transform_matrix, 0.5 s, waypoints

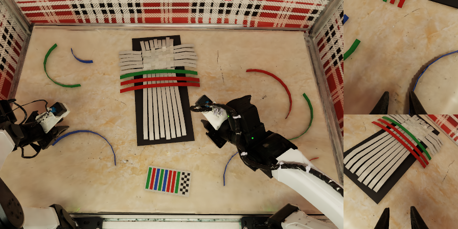R 299 -107 140, 60 42 -68, 71 -68 20, 31. L 312 352 63, 52 -42 -75, -76 -62 -19, 26. Camera -2 8 859, 40 -1 -92, -1 -100 1
right matrix: 0.376 0.709 0.597 0.299 0.602 -0.676 0.425 -0.107 0.704 0.200 -0.681 0.140; gripper: 0.031
left matrix: 0.383 -0.764 0.520 0.312 -0.666 -0.618 -0.418 0.352 0.640 -0.186 -0.745 0.063; gripper: 0.026

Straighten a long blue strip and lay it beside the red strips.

right matrix: 0.651 0.498 0.573 0.233 0.404 -0.866 0.294 -0.114 0.642 0.040 -0.765 0.157
left matrix: 0.539 -0.703 0.464 0.271 -0.549 -0.711 -0.439 0.386 0.639 -0.018 -0.769 0.045
